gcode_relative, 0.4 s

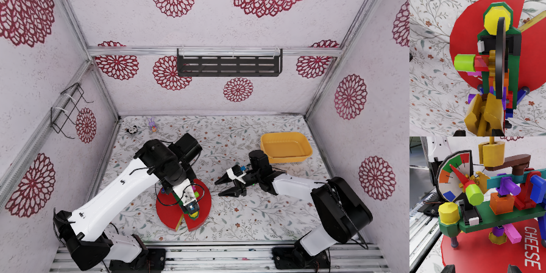R 212 -3 160, -27 95 -17, 96 27 0, 40. L 185 128 253, 21 -14 -97, -44 87 -22, 20. Camera -129 61 885, 64 -1 -77, -1 -100 0

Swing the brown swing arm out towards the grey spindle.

T1 G91 G1 X0.0 Y0.0 Z0.0 A0.0 B0.0 C0.0 S39.9
T2 G91 G1 X0.0 Y-1.2 Z0.2 A-0.2 B-0.4 C0.2 S19.2
